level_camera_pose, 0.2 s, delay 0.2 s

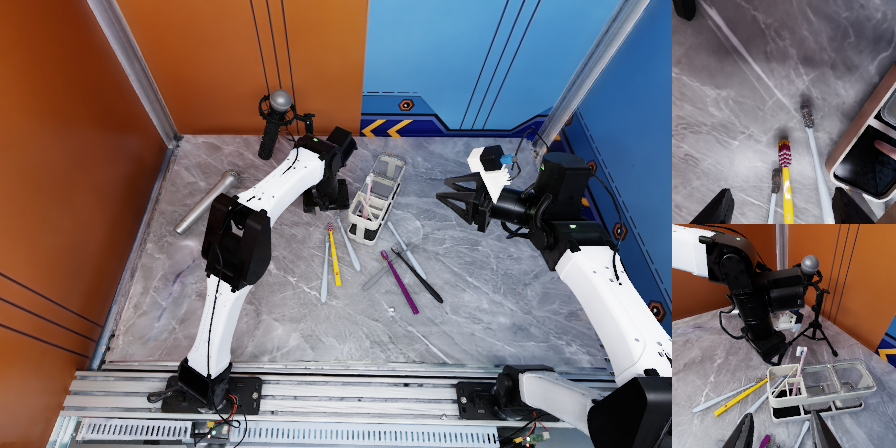R 210 550 421, -81 27 51, 53 0 85, 34. L -24 760 524, 3 99 15, 100 -5 8, 61. Camera 849, 0 85 53, 100 0 0
R553637355419527551553500585034 L494690381503599515600495508061

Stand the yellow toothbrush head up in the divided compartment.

L491690377499600505599500514061
